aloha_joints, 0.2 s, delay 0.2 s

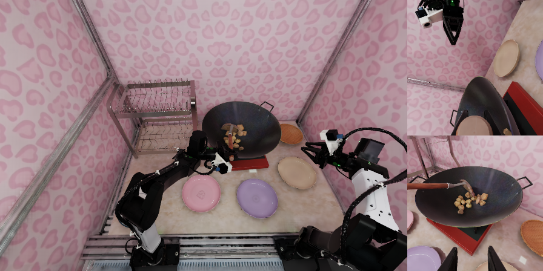R joints -37 71 61 -36 -68 -43, 319 -347 290, 75 59 -28, 62 -79 -2, 30. L joints -31 100 66 18 58 84, 326 -54 249, 1 -99 -15, -35 14 -92, 18. Camera -96 80 871, 66 0 -75, -3 -100 -3
[-0.543, 1.750, 1.155, 0.307, 1.010, 1.465, 0.20, -0.637, 1.234, 1.058, -0.623, -1.180, -0.748, 0.32]

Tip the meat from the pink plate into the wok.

[-0.542, 1.822, 1.273, 0.238, 0.965, 1.442, 0.00, -0.637, 1.234, 1.058, -0.623, -1.180, -0.748, 0.33]
